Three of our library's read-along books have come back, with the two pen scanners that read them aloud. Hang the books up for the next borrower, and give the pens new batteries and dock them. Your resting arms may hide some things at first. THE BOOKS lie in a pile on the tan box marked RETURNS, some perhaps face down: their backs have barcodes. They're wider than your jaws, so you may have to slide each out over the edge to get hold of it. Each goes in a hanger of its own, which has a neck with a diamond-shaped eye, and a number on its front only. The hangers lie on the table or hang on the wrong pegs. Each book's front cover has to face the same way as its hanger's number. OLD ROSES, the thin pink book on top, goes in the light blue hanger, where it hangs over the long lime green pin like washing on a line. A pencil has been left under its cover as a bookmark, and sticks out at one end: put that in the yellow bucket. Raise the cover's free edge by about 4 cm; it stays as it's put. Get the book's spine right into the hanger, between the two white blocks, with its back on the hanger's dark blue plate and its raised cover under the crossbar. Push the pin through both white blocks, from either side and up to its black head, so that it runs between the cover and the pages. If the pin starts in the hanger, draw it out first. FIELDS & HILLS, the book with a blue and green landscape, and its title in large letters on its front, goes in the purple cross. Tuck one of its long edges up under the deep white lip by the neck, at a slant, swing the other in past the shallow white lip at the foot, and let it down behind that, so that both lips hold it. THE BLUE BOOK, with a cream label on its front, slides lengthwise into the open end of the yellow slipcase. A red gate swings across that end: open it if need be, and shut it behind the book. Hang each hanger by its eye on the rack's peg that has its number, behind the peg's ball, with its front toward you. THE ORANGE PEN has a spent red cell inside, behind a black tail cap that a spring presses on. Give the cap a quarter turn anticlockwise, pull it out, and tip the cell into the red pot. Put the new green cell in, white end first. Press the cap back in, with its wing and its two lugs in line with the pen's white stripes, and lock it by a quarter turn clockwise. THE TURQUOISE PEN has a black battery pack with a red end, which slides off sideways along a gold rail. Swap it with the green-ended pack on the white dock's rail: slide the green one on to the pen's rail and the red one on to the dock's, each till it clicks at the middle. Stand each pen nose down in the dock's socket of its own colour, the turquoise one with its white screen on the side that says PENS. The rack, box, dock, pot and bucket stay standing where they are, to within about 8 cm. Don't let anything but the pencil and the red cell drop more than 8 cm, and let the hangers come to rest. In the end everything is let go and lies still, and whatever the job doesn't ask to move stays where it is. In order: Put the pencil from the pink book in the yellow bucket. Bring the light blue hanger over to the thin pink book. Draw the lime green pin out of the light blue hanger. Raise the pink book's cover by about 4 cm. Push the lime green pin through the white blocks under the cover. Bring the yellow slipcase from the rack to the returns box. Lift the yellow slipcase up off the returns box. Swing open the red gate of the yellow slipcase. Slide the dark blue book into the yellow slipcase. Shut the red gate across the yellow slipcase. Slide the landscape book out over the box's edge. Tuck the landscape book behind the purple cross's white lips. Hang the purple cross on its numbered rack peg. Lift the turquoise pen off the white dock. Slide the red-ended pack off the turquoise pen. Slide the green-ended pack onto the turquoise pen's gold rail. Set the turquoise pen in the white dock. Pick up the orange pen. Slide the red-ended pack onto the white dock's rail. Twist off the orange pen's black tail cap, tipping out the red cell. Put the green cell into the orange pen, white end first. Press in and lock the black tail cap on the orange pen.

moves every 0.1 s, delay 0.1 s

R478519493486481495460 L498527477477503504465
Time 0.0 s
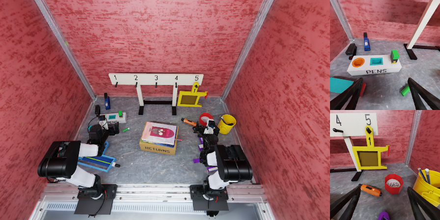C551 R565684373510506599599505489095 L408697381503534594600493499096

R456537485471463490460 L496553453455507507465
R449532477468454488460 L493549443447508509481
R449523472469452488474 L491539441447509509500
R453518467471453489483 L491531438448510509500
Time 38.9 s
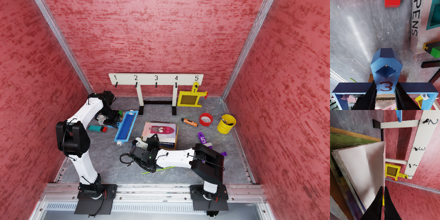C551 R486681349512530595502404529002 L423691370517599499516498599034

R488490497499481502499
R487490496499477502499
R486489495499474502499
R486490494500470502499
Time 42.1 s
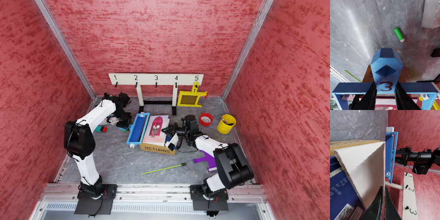C551 R495681355408530525470405506002 L443691366517598498515500599034

R497500491499494500499 L510496497501497499490
R497500491499494500499 L509497498
R497500491499495500499 L509498498
R497500493498496500499 L510498498501498499490
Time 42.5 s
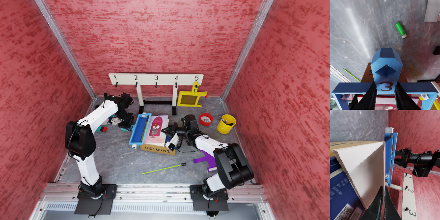C551 R495681354408531523470405505002 L446691365517598498515500599034

R498500495498497500499 L509498498
R499500497 L506498499
L503498500
L502498500
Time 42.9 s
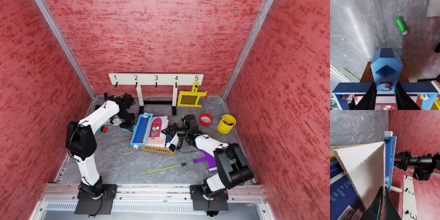C551 R495681353407531519469405505002 L448691364517598498515500599034

L502498500
L502498500
L502498500
L502499499
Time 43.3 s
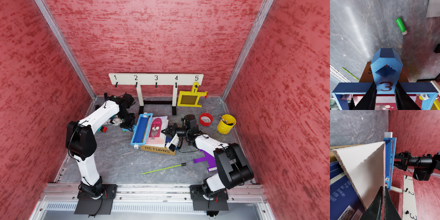C551 R495681353407531519469405505002 L448691365517598498514499599034

L501499499
hold
hold
L500499498
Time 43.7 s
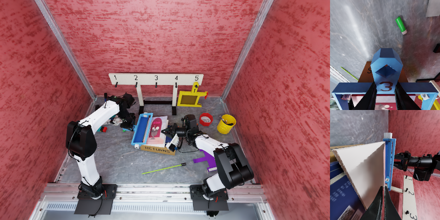C551 R495681353407531519469405505002 L448691365518598499513499599034

L500499498
L500498499
L500497500
L500497500
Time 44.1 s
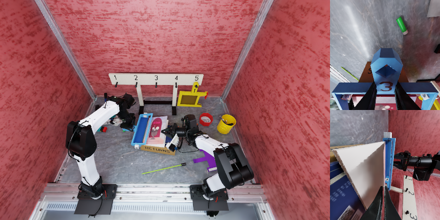C551 R495681353407531519469405505002 L448691364518598498513499599034

hold
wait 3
R500500503
R499500505
R499500504
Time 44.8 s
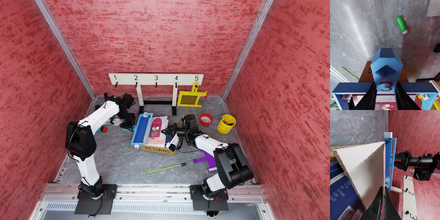C551 R494681353407531519469405505002 L448691364518598499513499599034

R499500503
R496499504
R491499506
R487499507501502500499
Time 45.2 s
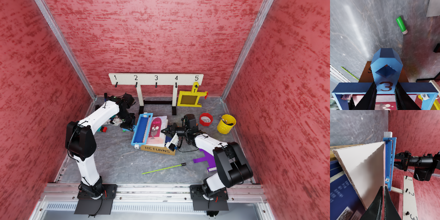C551 R494681354407531518470405505002 L448691364518598499513499599034

R484499507
R481499507501503500499
R480498507501503500499
R481499507501503500499
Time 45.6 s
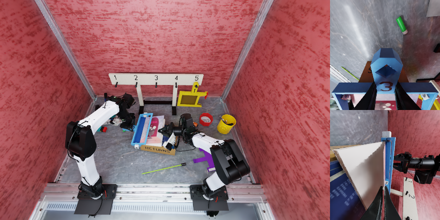C551 R489681354406531517470405504002 L448691364518598499513499599034

R488498506501504500499
R490498506501503500499
R491498506501503500499
R489498506
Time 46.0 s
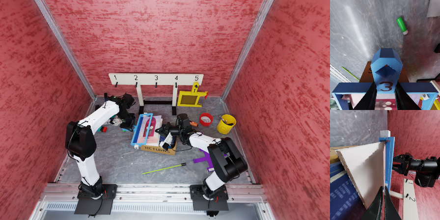C551 R485681355406531517470405505002 L448691364518598498513499599034

R489498505
R489498505
R489498505 L502500501
R492498505 L502500501
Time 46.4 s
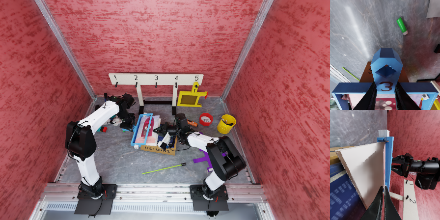C551 R482681355406531517469405505002 L448691364517599498513500599034

R495498504 L502500501
R497499504 L502500501
R498499504 L502500501
R498499504 L501500501
R498499504
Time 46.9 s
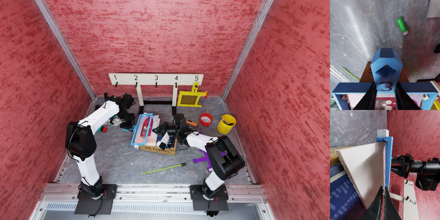C551 R481681355406531517469405505002 L448691364517598498513500599034

R498499504
R499499504
R500499503
R500499502
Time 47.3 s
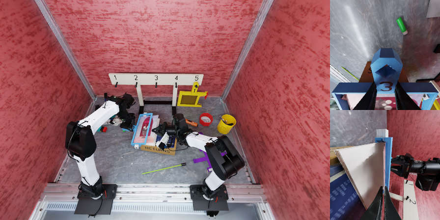C551 R480681355407531518470405505002 L448691364518598499513499599034

R500499502
R500499502
R500499502
R500499502
R500499502
R500499502
R501499502
R500499501
R500499501
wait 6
R500500501500500500525 L500497499
R500500500500500500525 L500495498499500500490
R500500499500499500517 L499492499
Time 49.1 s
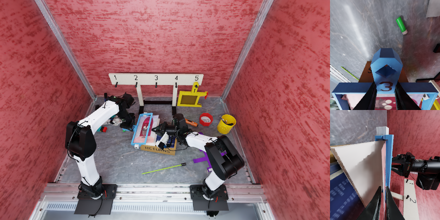C551 R481682356407532521469405506016 L448691364519598499513499599034

R499498495500497501500 L497490501
R515496486498494500500 L497491501
R532495478496492500500 L496495501
R546488468493493499500 L495499499499500503490
